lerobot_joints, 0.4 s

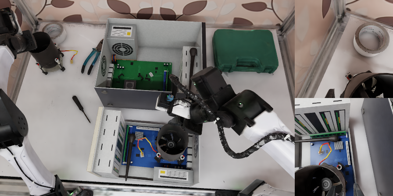R joints 36 77 69 -52 -26 -36, 223 -57 201, 11 62 -78, 98 -19 -2, 20. L joints 16 121 106 -33 -1 -1, 546 473 153, 63 21 -75, 31 -95 0, 27. Camera -3 1 857, 41 2 -91, 0 -100 -2
{"right_j1.pos": 35.8, "right_j2.pos": 77.3, "right_j3.pos": 68.6, "right_j4.pos": -51.7, "right_j5.pos": -25.9, "right_j6.pos": -36.0, "right_grip.pos": 22, "left_j1.pos": 16.1, "left_j2.pos": 121.1, "left_j3.pos": 105.6, "left_j4.pos": -33.5, "left_j5.pos": -0.7, "left_j6.pos": -1.4, "left_grip.pos": 29}

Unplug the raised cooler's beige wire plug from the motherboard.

{"right_j1.pos": 35.8, "right_j2.pos": 77.3, "right_j3.pos": 68.6, "right_j4.pos": -51.7, "right_j5.pos": -25.9, "right_j6.pos": -36.0, "right_grip.pos": 22, "left_j1.pos": 16.0, "left_j2.pos": 121.8, "left_j3.pos": 115.2, "left_j4.pos": -45.1, "left_j5.pos": -1.0, "left_j6.pos": -1.7, "left_grip.pos": 30}
